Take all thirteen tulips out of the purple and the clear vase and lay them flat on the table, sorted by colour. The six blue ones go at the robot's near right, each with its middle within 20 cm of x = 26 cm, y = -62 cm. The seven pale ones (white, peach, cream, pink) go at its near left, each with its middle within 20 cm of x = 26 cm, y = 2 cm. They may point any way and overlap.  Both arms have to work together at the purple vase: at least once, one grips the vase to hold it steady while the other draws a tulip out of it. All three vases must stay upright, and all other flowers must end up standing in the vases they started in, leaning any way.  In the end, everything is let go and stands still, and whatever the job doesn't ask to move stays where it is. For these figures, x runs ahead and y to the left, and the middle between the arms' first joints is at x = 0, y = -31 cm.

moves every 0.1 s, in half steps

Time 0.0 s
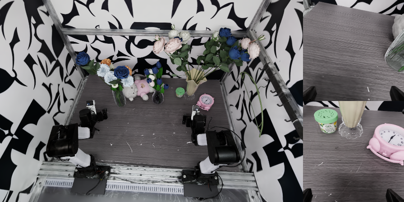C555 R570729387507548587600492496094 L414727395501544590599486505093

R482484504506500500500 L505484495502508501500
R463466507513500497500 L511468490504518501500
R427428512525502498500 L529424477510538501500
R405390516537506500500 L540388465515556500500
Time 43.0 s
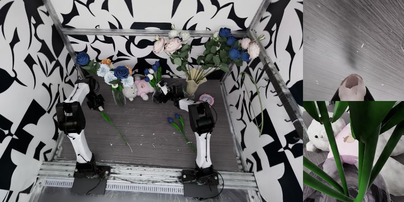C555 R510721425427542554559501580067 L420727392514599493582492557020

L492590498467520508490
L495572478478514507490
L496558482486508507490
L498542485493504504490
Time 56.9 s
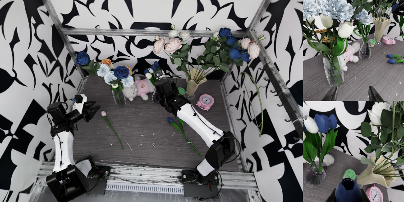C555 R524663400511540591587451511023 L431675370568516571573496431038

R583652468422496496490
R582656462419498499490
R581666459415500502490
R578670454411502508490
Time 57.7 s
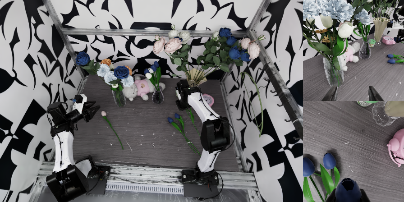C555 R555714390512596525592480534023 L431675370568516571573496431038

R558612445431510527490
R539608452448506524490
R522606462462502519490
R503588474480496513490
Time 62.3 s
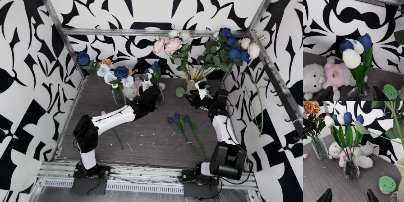C555 R553676391429523567570506571041 L500670404496520598597478509048

R495456495519498499500 L494500498504486491500
R495458495517498498500 L499504498503492497500
R497464495515498500500 L501506498502494499500
R499476498510498501500 L502508501
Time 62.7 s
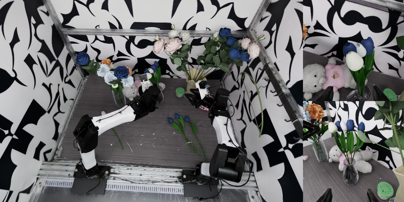C555 R552671390429519567569501573041 L499669404493518598596475512048

R500490500 L502508501
L502506501
hold
R502504501
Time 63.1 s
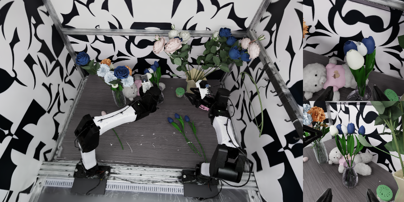C555 R552670390428517567568499573041 L499670404491518598596476513048

R500506500
R500506500
R500504500
hold
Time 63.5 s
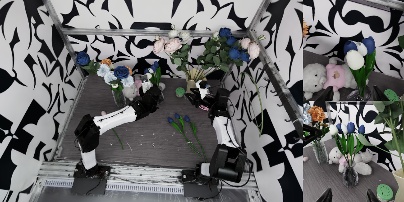C555 R552671390428518567569500573041 L499670404491518598596476513048

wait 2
L500502508
L501502519
L501508544
L501516566
L497522576
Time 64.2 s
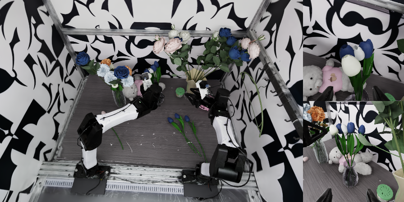C555 R552671390428518567569500573041 L500670410491517598596474513048

L493524575
L497518565
L501514560499506502500
L502510548499506502500
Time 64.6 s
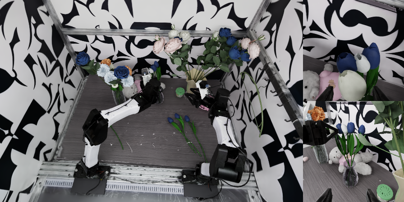C555 R552671390428518567569500573041 L499672419490518598595474514048

L500512539499506504500
L500510525497504503495
L500506515499504504495
L499506510499504504494
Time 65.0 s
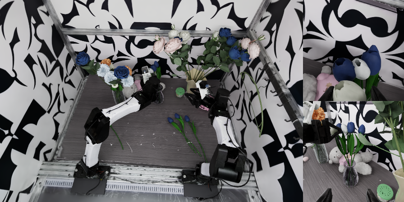C555 R552671390428518567569500573041 L500673423492518598595473513043

L498510508497502503494
L498510508497502503494
L496510507497502503494
L496510507497502503494
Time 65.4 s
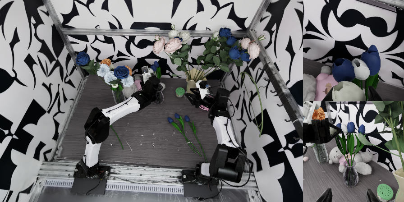C555 R552671390428518567569500573041 L499673423492518598596473512034

L497508505499500504494
L499508504499500504494
L502506501499500502494
L502502501499500502494
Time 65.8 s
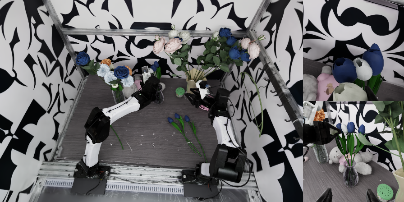C555 R552671390428518567569500573041 L499674424492518598596475512026

L501498498500500500494
L501498498500500500494
L501498498500500500495
L501498498500500500495
